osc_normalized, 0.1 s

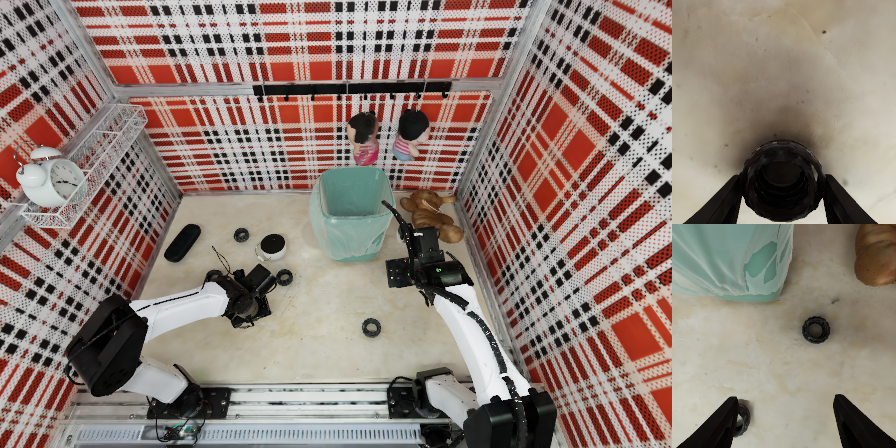R 283 -256 186, 55 9 -83, 17 -98 0, 72. L 233 177 25, 25 11 -96, 37 -93 -1, 55. Camera -129 -86 890, 63 1 -78, 0 -100 -2

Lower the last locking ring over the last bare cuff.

[0.000, 0.000, 0.000, 0.000, 0.000, 0.000, -0.50, 0.000, 0.000, 0.000, 0.000, 0.000, 0.000, 0.71]
